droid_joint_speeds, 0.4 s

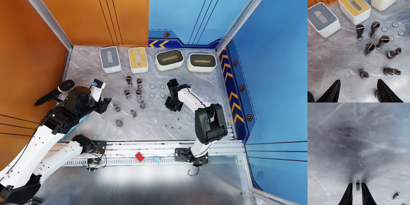R joints 24 110 69 -54 -5 43, 283 -171 16, -10 4 -99, -34 -94 -1, 16. L joints -24 50 51 -46 -3 -3, 242 205 214, 66 -24 -71, -34 -94 0, 59. Camera 15 -35 849, 34 -2 -94, 9 -99 5

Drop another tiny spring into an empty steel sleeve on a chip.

[0.00, 0.00, 0.00, 0.00, 0.00, 0.00, 0.83, 0.00, 0.00, 0.00, 0.00, 0.00, 0.00, 0.36]
